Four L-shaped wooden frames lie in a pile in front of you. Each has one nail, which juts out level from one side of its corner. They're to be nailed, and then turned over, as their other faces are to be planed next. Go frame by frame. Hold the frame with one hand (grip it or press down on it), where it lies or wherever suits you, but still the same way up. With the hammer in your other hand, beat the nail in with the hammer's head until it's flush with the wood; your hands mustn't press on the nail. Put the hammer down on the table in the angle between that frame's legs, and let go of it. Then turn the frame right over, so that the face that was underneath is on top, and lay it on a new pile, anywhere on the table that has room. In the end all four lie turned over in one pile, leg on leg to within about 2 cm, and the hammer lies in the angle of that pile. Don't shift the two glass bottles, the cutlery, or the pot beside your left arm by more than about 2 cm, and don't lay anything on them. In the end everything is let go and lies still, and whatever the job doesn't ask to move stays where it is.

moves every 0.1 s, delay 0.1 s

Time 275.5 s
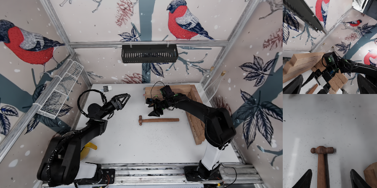C550 R510671351427569506502493600065 L478624349582478553525431433094

R502536480490495494500
R503537479489495494500
R503536478490495494500
R503535479490495494500
R504533479490496494500
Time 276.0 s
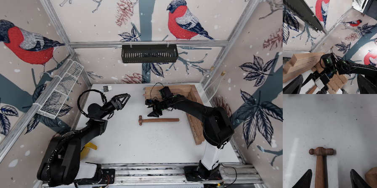C550 R508674351426568505500492600065 L478624349582478554525431433094

R504531480489496493500
R506529479489497493500
R506527480489497493500
R506526480489497493500
R506526479489497493500
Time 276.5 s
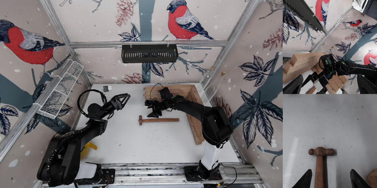C550 R508676351426568504499492600065 L478624349582478553525431433094

R506524480490497493500
R507518483491498495500
R506510488494499496500
R505504493496500498500
R503502496
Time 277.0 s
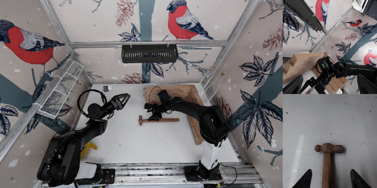C550 R509682346430571497496500600065 L478624349582478554525431433094

R502501498
hold
R500498501
R500498502
R500498502
R500498502
R500498502
R500498502
R500498502
R500498502
R500498502
R499498501
R499498501
R499498501
R500498502
R499512502500499500500
R498527503
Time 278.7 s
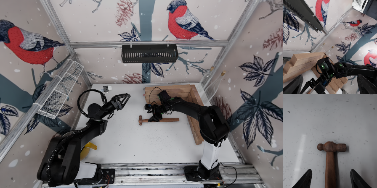C550 R509682345430571496496501600065 L478624349582478554525431433094

R498539502
R500549499
R500541499
R499528501
R498515503503499501494
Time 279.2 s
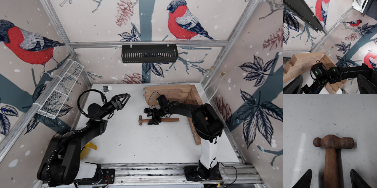C550 R509695345430572495495503600065 L478624349582478554525431433094

R499510502502499500494
R500509500501499499491
R501510499499499499494
R502510499499499499491
R502510498499499499494
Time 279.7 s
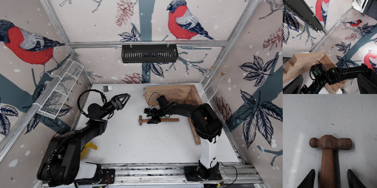C550 R508696346430571496495501600052 L478624349582478554525431433094

R501508498499499499491
R500504498499499499494
R501503499499500499491
R501502499500500500494
R501500500500500500490
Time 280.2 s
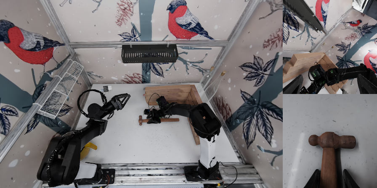C550 R509698346430571495494501600038 L478624349582478554525431433094

R500500500500500500493
R500499500500500500465
R500499500500500500468
R500499501500500500476
R500499501500500500476
